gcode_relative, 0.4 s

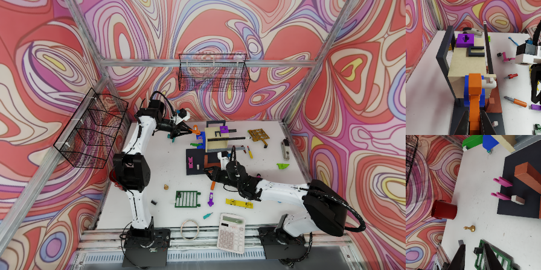R 261 33 155, 52 76 -39, 21 -56 -80, 19. L 415 115 276, 6 -90 -43, -100 -7 0, 10. Camera -123 65 890, 64 -2 -77, -2 -100 1

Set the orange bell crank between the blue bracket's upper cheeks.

T1 G91 G1 X0.0 Y0.0 Z0.0 A0.0 B0.0 C0.0 S18.7
T2 G91 G1 X0.1 Y-2.2 Z-6.6 A0.0 B0.0 C-0.4 S0.0
